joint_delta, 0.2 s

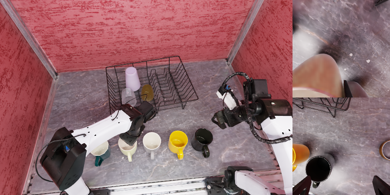R joints -7 61 62 -67 -13 -25, 236 -295 209, 42 17 -89, 36 -93 -1, 94. L joints -47 99 71 -60 -9 -96, 231 93 84, 12 9 -99, 75 -66 3, 8. Camera -82 43 854, 56 -4 -83, -9 -100 -2

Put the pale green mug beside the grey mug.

R500500500500500500501 L499506503480487489492
